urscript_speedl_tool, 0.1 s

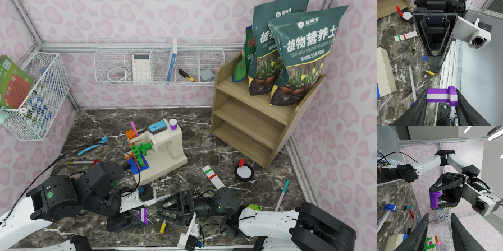R -87 634 211, -98 -15 -13, 13 -98 14, 40. L -140 636 195, 61 79 -2, 15 -14 -98, 43. Camera 879, -1 77 64, 100 1 0

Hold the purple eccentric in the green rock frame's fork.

speedl(in_tool([0.000, -0.006, -0.005, 0.00, 0.00, 0.00]), a=5) # right
rq_move(148) # right
speedl(in_tool([0.000, 0.000, 0.000, 0.00, 0.00, 0.00]), a=5) # left
rq_move(255) # left
